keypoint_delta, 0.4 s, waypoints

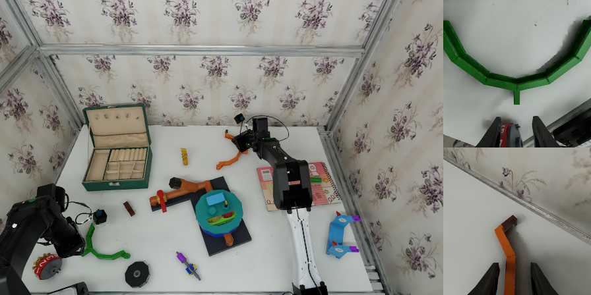R 81 841 769, -47 58 66, 81 -1 59, 34. L -425 801 280, -1 100 1, 65 1 -76, 33. Camera 867, 1 76 65, 100 -2 0

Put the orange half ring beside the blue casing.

R494503503503498502495499497 L500500500497500503503500496
